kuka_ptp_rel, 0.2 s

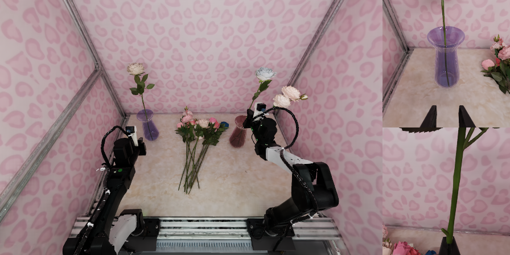R joints 6 90 51 40 -1 3, 491 -254 286, 99 11 0, 11 -99 -4, 1. L joints 2 54 37 -4 0 0, 345 316 239, 93 4 -38, 4 -100 0, 25. Camera -117 43 885, 64 1 -77, 0 -100 -2

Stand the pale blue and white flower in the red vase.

R: PTP_REL {A1 0.08, A2 -0.17, A3 0.05, A4 -0.10, A5 0.05, A6 -0.07}
R: GRIP(26.2)
L: GRIP(26.3)
